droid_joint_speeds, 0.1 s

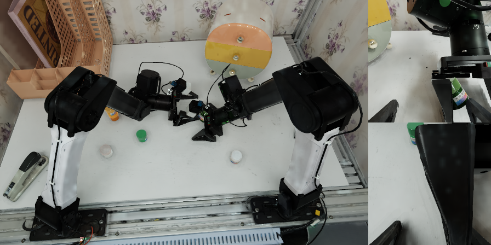R joints 18 111 47 -3 -47 -56, 288 -70 14, 2 78 -63, 100 -5 -3, 74. L joints -31 134 68 37 60 23, 352 -75 50, -6 -97 -24, -100 5 2, 87. Camera -122 -8 718, 53 -3 -85, -7 -100 -1

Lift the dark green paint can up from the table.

[0.00, 0.00, 0.00, 0.00, 0.00, 0.00, 0.15, -0.06, 0.10, 0.08, 0.05, -0.07, -0.03, 0.00]
